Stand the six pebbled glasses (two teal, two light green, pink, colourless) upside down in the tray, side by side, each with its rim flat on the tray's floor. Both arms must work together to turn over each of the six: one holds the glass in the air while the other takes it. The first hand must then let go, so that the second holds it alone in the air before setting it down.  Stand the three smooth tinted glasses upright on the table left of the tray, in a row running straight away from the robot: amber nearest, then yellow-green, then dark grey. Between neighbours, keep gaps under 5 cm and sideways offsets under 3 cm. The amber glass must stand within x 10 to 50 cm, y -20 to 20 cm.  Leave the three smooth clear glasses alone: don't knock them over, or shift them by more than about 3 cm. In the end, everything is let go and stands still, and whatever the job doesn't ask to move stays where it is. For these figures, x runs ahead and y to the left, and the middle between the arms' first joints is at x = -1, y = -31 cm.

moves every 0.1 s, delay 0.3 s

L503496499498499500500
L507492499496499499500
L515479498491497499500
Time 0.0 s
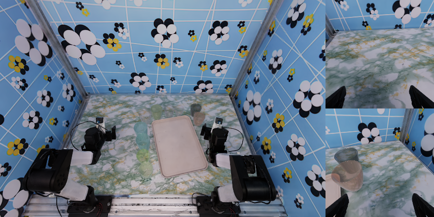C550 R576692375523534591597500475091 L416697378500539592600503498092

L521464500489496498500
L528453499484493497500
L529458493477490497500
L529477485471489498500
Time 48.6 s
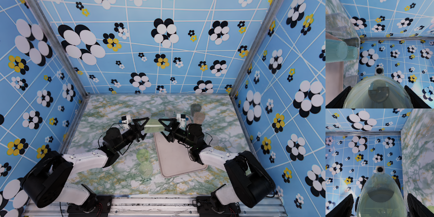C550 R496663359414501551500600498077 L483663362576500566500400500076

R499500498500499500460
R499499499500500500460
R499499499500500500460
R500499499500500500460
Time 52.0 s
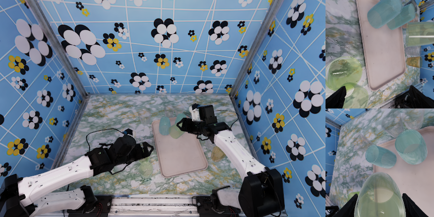C550 R527675363448570549584553512062 L480679330552572546580440503091

R518529503500499472490 L484514476496498530500
R518529503500499472490 L484514476497498531500
R517531502500500477490 L482512479497497529500
R515532500499501481490 L481509483498497525500
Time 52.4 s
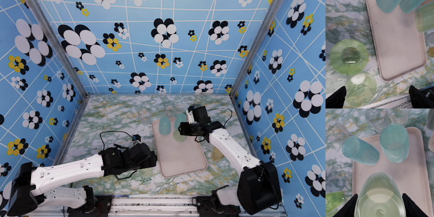C550 R530683364468581548595528516062 L483684321533585541593463501091

R513530499499501487490 L479505489499496521500
R509528499498501491490 L479501494500496516500
R506524500498501495490 L480499497501497513500
R503521500499501497490 L481498498501497511500
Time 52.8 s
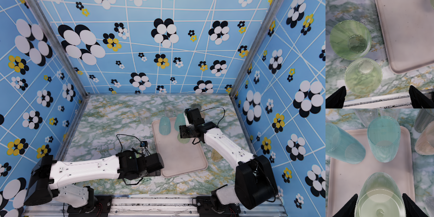C550 R534690364485586550598507518062 L484689314515592537599485499091

R502520499 L483497498501498510500
R501520498 L485497499501498510500
R501517498497501499490 L485497500501498509500
R501517498497501499490 L485497500501497508500
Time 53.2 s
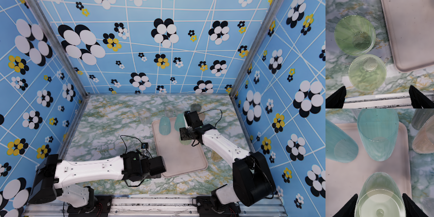C550 R535694365489586550598501518062 L483690312509593536600491499091

R501518497497501499490 L485497500501497508500
R501518497497501499490 L485497500502497507500
R501516496497501499490 L487497500501498507500
R501513496497501499490 L488499500501499506500
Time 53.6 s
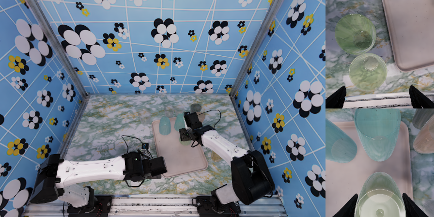C550 R535696365490586551598501519062 L483690312507593536600493499091

R501511496497501499490 L491499500500499504500
R502512496497501499490 L494501500
R502512495497501499490 L497501500
R502510496497501499490
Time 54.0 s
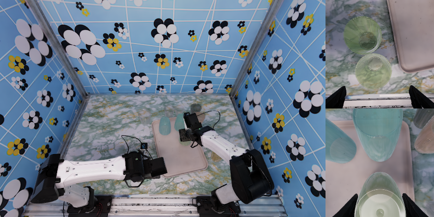C550 R535698365490585551598501519062 L481689312503593537600497501091

R501507497
R501502499
hold
hold
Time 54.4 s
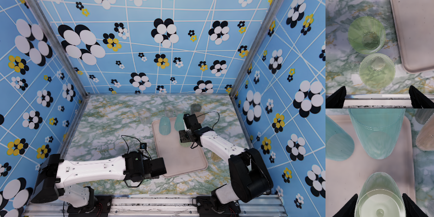C550 R535700364491587549598500519062 L480689312501593537600499501091

R500502499 L500504501
R500503499 L500507502
R500503499499501500531 L500516505
R500503499499501500531 L498524508
R500503499499501500527 L497532511
R500502499 L500535513
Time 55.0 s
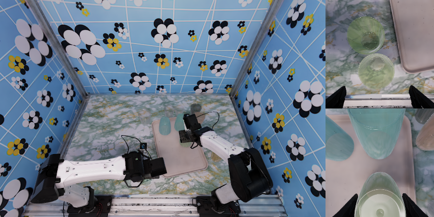C550 R535700364491587549598500518063 L480689312501593538600498501091

R501497498 L503533512
R501492496 L504529512
R501482494499500501500 L505522509
R501472491 L504517507
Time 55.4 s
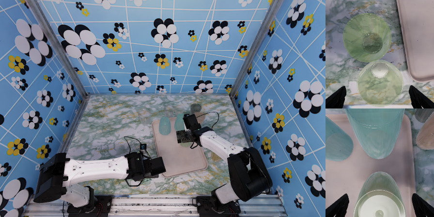C550 R535701364491587549598500517091 L478698315499593537600500503091

R500460491500500507500 L503511503
R498454493501500511500 L501508501
R496459493499501517500 L499507500499501500493
R495466493497501521500 L498507499499501501493
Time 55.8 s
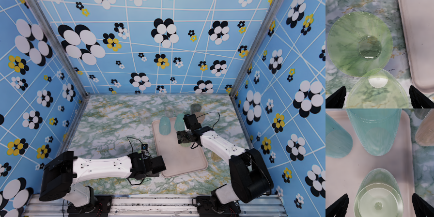C550 R536698363492588547599500517091 L479703318500592538600499502092

R493471494496501525500 L497507499499501501492
R490470494496501527500 L497506499
R487467495498500529500 L499504499499500501460
R486464496499500530500 L501502499499500500460
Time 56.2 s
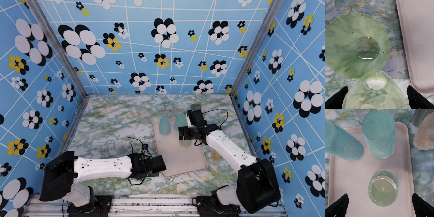C550 R535689362480585548598514515091 L480704318501592538600498501085

R484464496499500531500 L501500498499500500460
R482465497499499531500 L501498498499500500460
R478468497500499531500 L501492493499500500460
R476470497501499531500 L501487489
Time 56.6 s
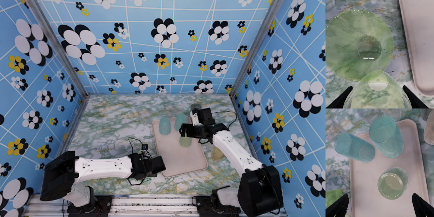C550 R534683361462580546592538510091 L479705318501592538600499501071

R475473496501500531500 L500477485499500497490
R475474496501500531500 L501467484499500493490
R474473498501500532500 L504457491500499485490
R474471499502500532500 L506451498500499479490
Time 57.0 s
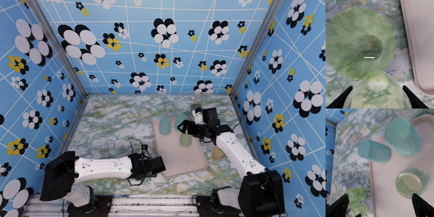C550 R529678360444569545579561506091 L479705317499593538600500501071

R474469500503500532500 L507452503500499475490
R475467500504500532500 L506455507500500473490
R474465499505500532500 L505460509500501473490
R473463498505500532500 L507463509500502472490
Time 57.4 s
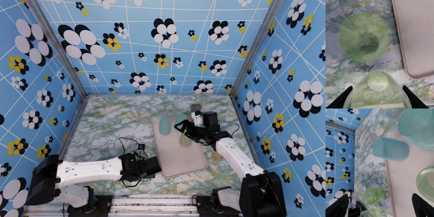C550 R523677359429554546560580499091 L479695315511592537599488501071

R474461499506500531500 L512465512500503471490
R476460500506500531500 L515465515501504469490
R479462501506500529500 L518468521502505468490
R481466500506500527500 L521469525503505467490
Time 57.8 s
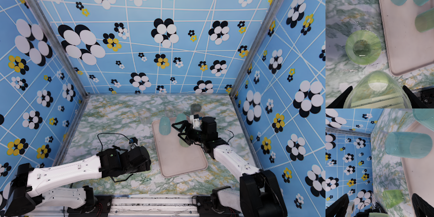C550 R516675358419535548536593494091 L477684319531587538594465504071

R486467500507500522500 L523469528504506466490
R491469501508501517500 L525466529505507465490
R497472502508501511500 L526462530507507464490
R499477501508501507500 L527458531508508463490
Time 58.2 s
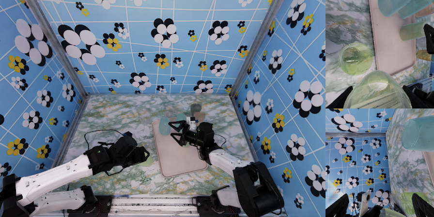C550 R509672358414515549512599491091 L477681326549578537583444508071

R500483501506501504500 L527456531509508462490
R500488500505500503500 L526457532509508463490
R500491500505500502500 L525455531509507462490
R500492499505500501500 L524452531510507462490
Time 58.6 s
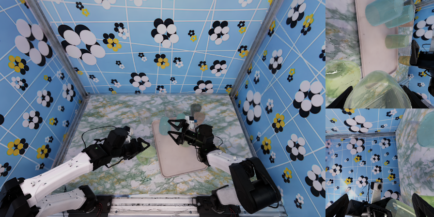C550 R508667358414504550501600494091 L478679337567564538565425510071

R500494499504500500500 L521449529511507463490
R500496499 L519448525512506466490
R500497500 L516448519512506470490
R500497500 L513452510512506476490
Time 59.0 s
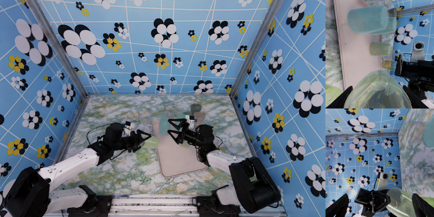C550 R508665358414502550499600496091 L482678348581544538543410512071

R500497500 L511455507512506479490
R500497500 L509460506511505482490
R500497500 L507464507510504483490
R500498500 L505466506510504485490
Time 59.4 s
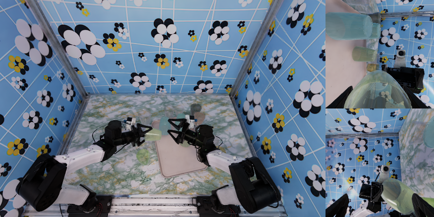C550 R508665358414501550499600497091 L485674355589525539523403510071

R500498500 L505466505510504485490
L505467504510504486490
L505467504510504486490
L504468502510504488490
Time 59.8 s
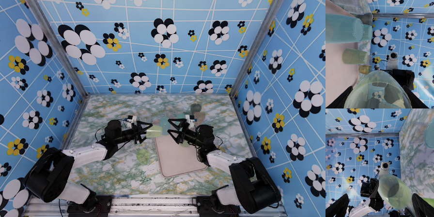C550 R508665358414501550500600498091 L486671358591516539513401509071

L503468500510503490490
L503468497510503492490
L503470497510503493490
L503472497510503494490
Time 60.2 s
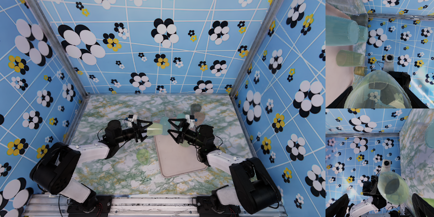C550 R508664358414501550500600498091 L486671360592510539507401509071

L503472496510503494490
L503475497509503495490
L502478498508502495490
L501482499506501497490
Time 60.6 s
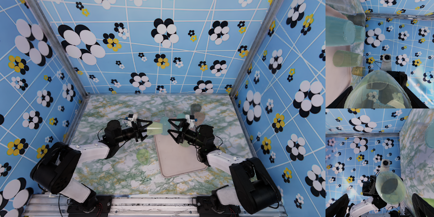C550 R508664358414501550500600498091 L487669360592507539505400508071

L501486500504501498490
L501490500503500499490
L500494501
L500499501
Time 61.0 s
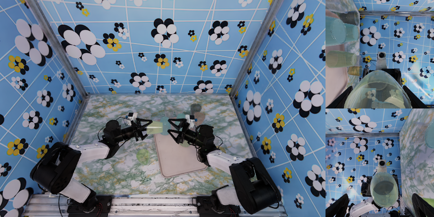C550 R508664358414501550500600498091 L487665359593502537501400502071

hold
hold
R496499499
R492498499
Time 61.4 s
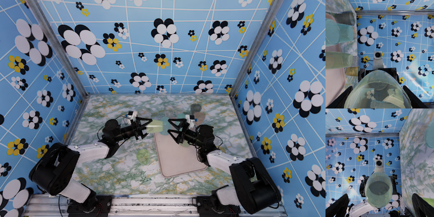C550 R508664358414501550500600498091 L487663359593500537500400500071

R482498498500501501500
R476497499
R473499501
R474502505499503501500
R481505508498504500500
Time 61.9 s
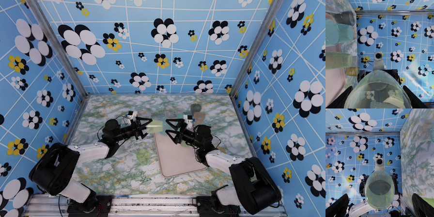C550 R503663357413500549500600499091 L487663360593500537500400500071

R487504507499504500500
R495501507500504501485
R498502506500503501485
R500504505499502500491
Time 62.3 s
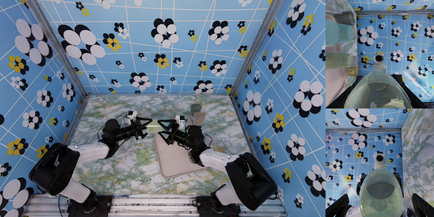C550 R494663356413501549500600498091 L487663360593500537500400500071

R500503504
R500502502
R500502502
R500502502500500501460
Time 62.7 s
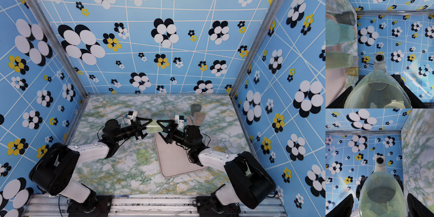C550 R494663357414501551500600498077 L487663360593501537501400500071

R500501501500500501460
R500499501501500501460
R501498500501500501460
R501498500501500501460
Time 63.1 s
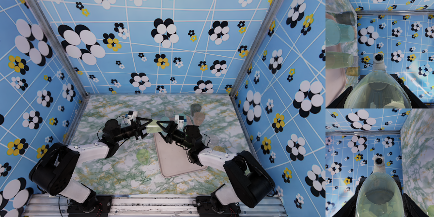C550 R494664357414501551500600498062 L487663360593501537501400500071

L500500500499500499522
L500499500500500499522
L500500499499500499520
hold
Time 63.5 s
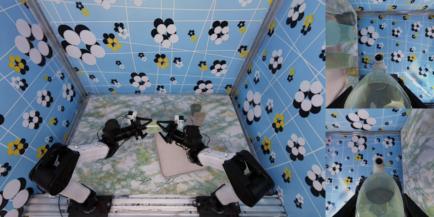C550 R493664358414501551500600498062 L487663360593501537501400500072

hold
R500502499
R502503499 L495501500
R504503499 L490502500
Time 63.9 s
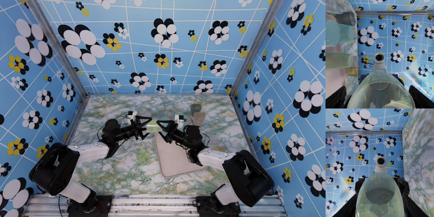C550 R493663358414499551499600499062 L487663360593500537500400500091

R509503499499500498490 L480503499500501502500
R514504498499500497490 L469504498
R520508495500499492490 L468508491501503507500
R522511491500498488490 L472515484501505512500
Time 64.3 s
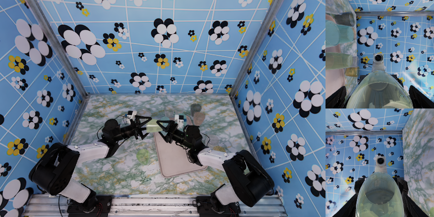C550 R494663358414499551499600499062 L486662360593500537500400500091

R522517487501496481490 L484522478501508519500
R522525484500496475490 L492529476501508523500
R521532483499495471490 L497534475501509527500
R521535483499494469490 L498532477501509528500
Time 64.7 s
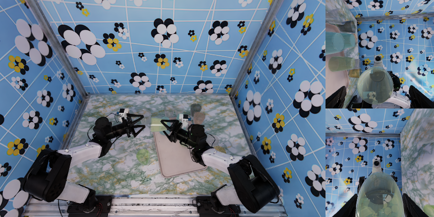C550 R500662358415502553503600501062 L476660361592502539504400495091

R521533484499494468490 L499531476502509529500
R522531483499494468490 L498532475502508530500
R523530481500494468490 L497534474502507530500
R526530481500495468490 L494534475502507531500
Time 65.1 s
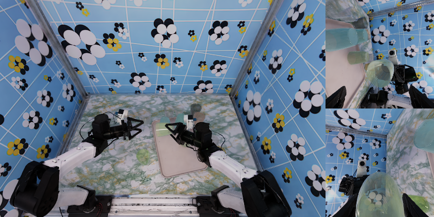C550 R507668355417521552527596503062 L475664356592520534525404488091

R528531481500495468490 L493533476503506531500
R529529481499495468490 L492531477503506531500
R529527482500495468490 L491529476503506531500
R529526481500496468490 L489528477504506530500
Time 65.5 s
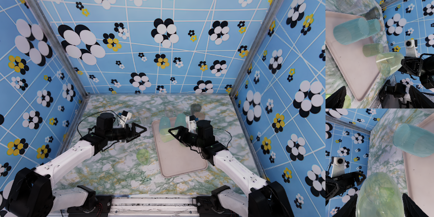C550 R513674352424543549552585507062 L476669351586541530548414481091

R530525481500496468490 L488526478504506530500
R531524481500496468490 L487526478504506531500
R530523481500495468490 L487524479505505531500
R529522480500495469490 L487524479505505531500
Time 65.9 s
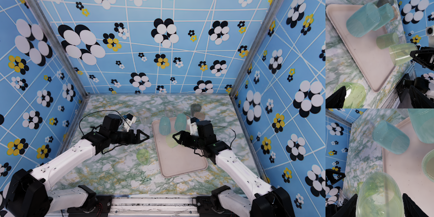C550 R521681349438561549574567510062 L476675345574561528567431472091

R529521480500495469490 L485526480504504531500
R530520481500496469490 L484525481504504532500
R531521481500496469490 L483526483504504532500
R532523481499496469490 L482527483504504533500
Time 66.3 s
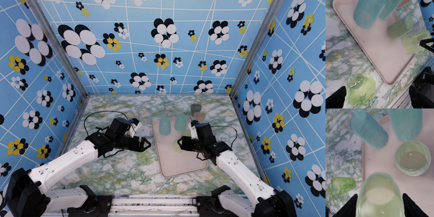C550 R528687346456575549589543514062 L477679339559576528579452462091

R529528481498497473490 L481525485504503531500
R526532481497498477490 L481522487503502527500
R522530483496499482490 L481517491502501522500
R516524487497499488490 L481514494501500518500
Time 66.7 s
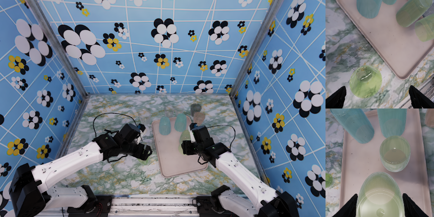C550 R534691343474582551596519519062 L477684333541586530585475454091

R510519492498499492490 L483511495500500515500
R507518493498499494490 L485510495499500512500
R505517493498498495490 L486510494498500511500
R505517493497498496490 L486510494498500511500
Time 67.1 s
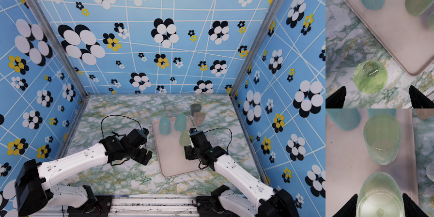C550 R539698341486585550598505519062 L476687331529590534587490451091

R504514492497498496490 L487510494498500510500
R504514492497499496490 L488509494498500509500
R504514492497499497490 L488509495497500508500
R504514492496499496490 L488509495497500508500
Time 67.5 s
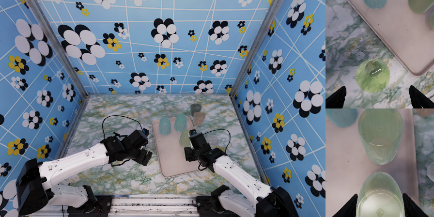C550 R540701341487585551598503520062 L475687331526590535587494451091

R504512491496499496490 L489507495497500507500
R504509492496499497490 L492505496498500505500
R504508491497499497490 L495502498499500503500
R505509491496499497490 L498501499
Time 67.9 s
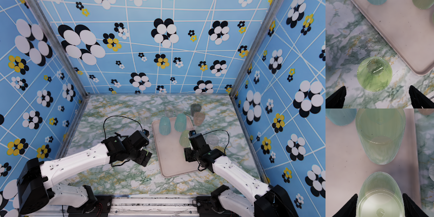C550 R540703341487585551598503520062 L474689331522592534587497451091

R505509490496499497490
R504507491496499497490
R504506492497499497490
R503504494498500498490
